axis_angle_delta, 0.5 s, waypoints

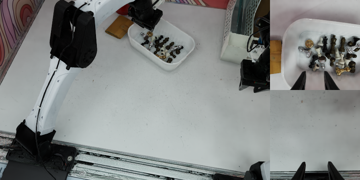R 271 -271 127, -1 -1 -100, -1 -100 1, 39. L 489 59 99, 27 -14 -95, -43 -90 1, 34. Camera -121 3 717, 48 8 -87, 17 -98 1

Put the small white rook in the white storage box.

right position: 0.0 0.0 0.0; gripper: 4.0
left position: -5.2 6.6 3.4; rotation: 0.07 0.57 0.82 9.1; gripper: 4.3
